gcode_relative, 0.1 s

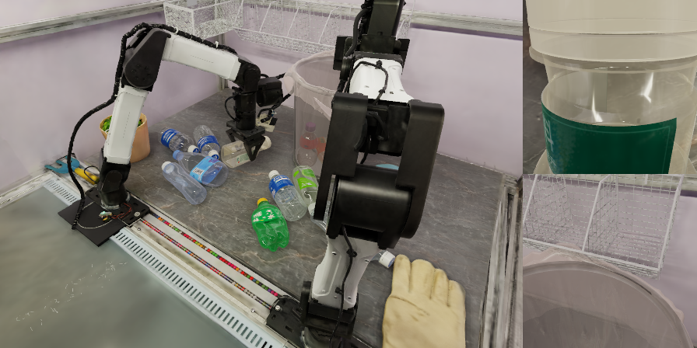R 442 -149 368, 93 33 -15, 34 -94 2, 92. L 330 120 56, -3 2 -100, -22 -98 -1, 59. Camera -255 -355 577, 63 45 -63, 58 -82 0

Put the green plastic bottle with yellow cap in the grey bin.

T1 G91 G1 X-13.6 Y0.6 Z-3.8 A-1.4 B2.0 C0.5 S92.4
T2 G91 G1 X-1.0 Y2.0 Z13.1 A-0.8 B-0.9 C1.2 S19.2
